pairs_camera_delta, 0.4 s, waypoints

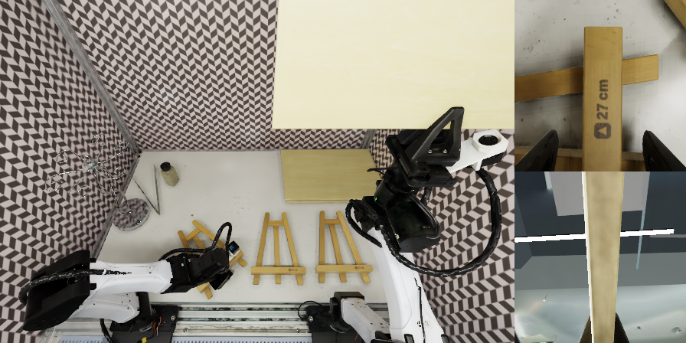R 249 -74 304, -1 -67 -74, 0 -74 67, 9. L -111 332 827, 38 20 90, 67 61 -42, 58. Camera 881, -1 -63 -78

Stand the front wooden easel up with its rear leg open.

R: position x=+0 y=+0 z=+0 grip=-9 | L: position x=+5 y=-4 z=-1 rotation rx=+0.4 ry=+1.5 rz=-0.6 grip=-40
